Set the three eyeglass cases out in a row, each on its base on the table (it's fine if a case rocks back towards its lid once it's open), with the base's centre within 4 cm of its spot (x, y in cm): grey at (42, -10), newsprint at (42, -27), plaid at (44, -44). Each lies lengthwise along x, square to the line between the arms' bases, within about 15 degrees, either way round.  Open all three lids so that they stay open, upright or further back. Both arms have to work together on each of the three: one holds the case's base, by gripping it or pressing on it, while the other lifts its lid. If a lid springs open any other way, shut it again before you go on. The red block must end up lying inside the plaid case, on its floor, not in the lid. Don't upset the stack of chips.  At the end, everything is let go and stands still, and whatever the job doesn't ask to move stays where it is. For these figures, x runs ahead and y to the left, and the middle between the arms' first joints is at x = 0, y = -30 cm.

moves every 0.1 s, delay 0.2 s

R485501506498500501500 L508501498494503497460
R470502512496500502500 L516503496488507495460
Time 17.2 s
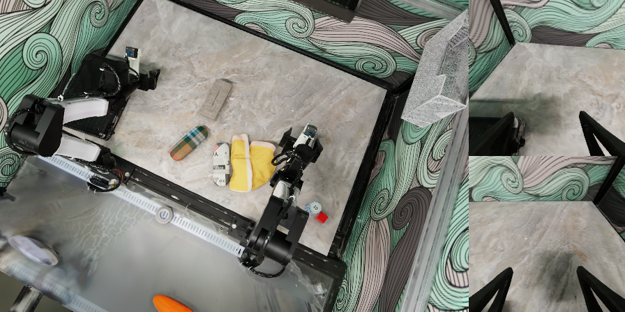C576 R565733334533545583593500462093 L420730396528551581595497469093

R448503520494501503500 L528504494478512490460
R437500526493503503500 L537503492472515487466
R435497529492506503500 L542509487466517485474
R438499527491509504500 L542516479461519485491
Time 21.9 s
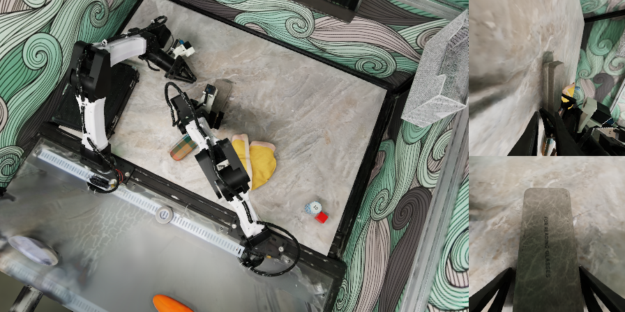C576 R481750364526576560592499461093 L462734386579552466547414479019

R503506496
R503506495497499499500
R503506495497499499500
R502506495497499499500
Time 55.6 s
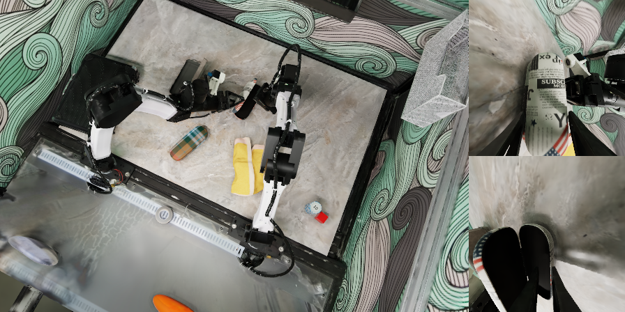C576 R522748372453582533570557458018 L505736365590537523541411479060

R504504492496499498500 L506502496499503495490
R503503493497499499500 L504505497500503497490
R503502493 L504506498500503497490
R503501496 L503506498
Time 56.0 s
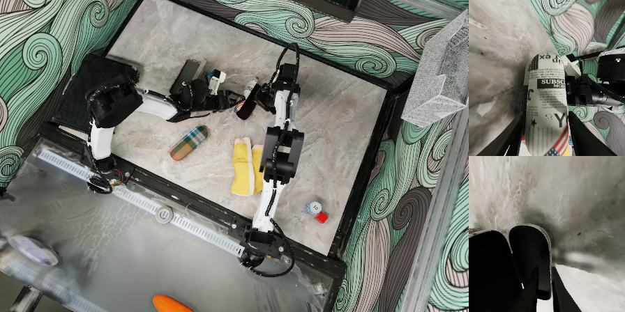C576 R523749371456585530572553456018 L506734365592532522537409479060

R502500497 L503503498
R502499499 L502499498
R502499500 L502497500
L501497500
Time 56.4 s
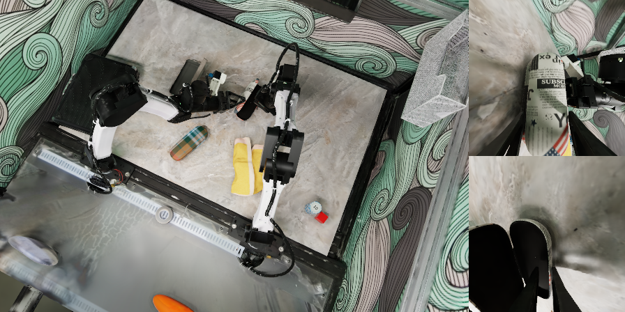C576 R523750369457586528573551455018 L507736365593531521535409479060

L501498500
L501498500
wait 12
R500501501500500501488 L497499503500499500517
R501503500500500501488 L494499505500499500517
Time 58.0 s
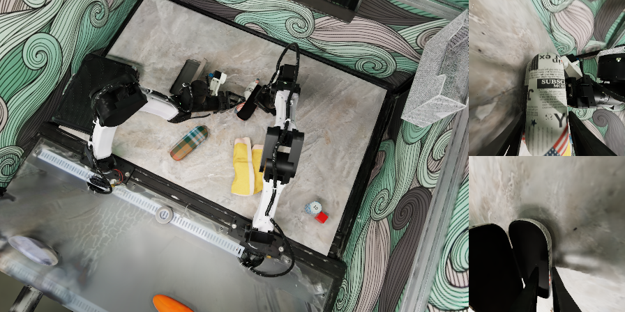C576 R523750369457586527573551455018 L507736365593531520535409479060

R501502500500500500500 L488498506500499500514
R502503498499500498500 L482499508
R504503497498500496500 L476497507
R506503496497500494500 L471493505
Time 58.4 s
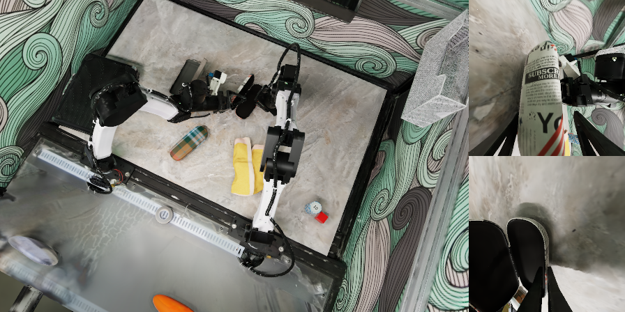C576 R523750369456585528573552455006 L506735365594530519533408479076

R506502496495500490506 L468483491
R506501496492500486500 L466477478
R498501497490499483500 L466468466
R487502497489498481500 L469461462
